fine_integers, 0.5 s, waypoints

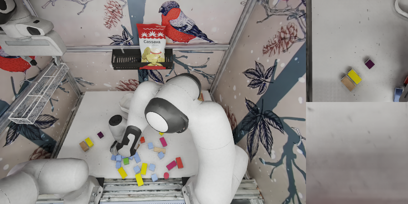R 260 130 15, 1 1 -100, 87 -48 0, 61. L 339 353 578, -3 0 -100, -1 -100 0, 78. Camera -120 -58 881, 65 0 -76, -1 -100 0
26043,12982,1518,-27053,-15939,-124,6094,33933,35273,57826,-31401,231,417,7763

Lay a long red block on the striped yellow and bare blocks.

26072,12888,1506,-27084,-15955,5,5256,33911,35267,57823,-31399,232,418,7800
